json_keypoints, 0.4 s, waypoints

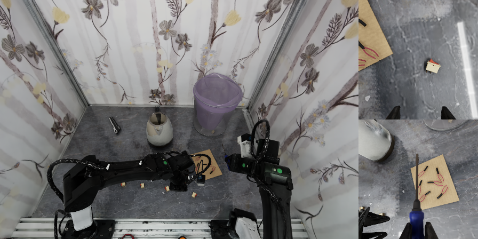R 217 -272 226, 57 38 -72, 5 -90 -44, 14. L 166 -99 86, 2 -42 -91, -99 15 -9, 39. Camera -114 -52 864, 65 -2 -76, 0 -100 2
{"right": {"points": [147.9, -318.2, 313.0, 216.1, -256.8, 233.7, 217.6, -287.6, 218.6]}, "left": {"points": [164.1, -48.5, 194.8, 137.2, -95.0, 83.5, 195.3, -103.5, 88.6]}}

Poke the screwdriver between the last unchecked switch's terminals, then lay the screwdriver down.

{"right": {"points": [147.9, -318.2, 313.2, 216.3, -263.2, 230.8, 217.2, -281.2, 222.0]}, "left": {"points": [164.5, -101.9, 190.4, 127.0, -110.5, 72.9, 180.9, -135.6, 72.6]}}
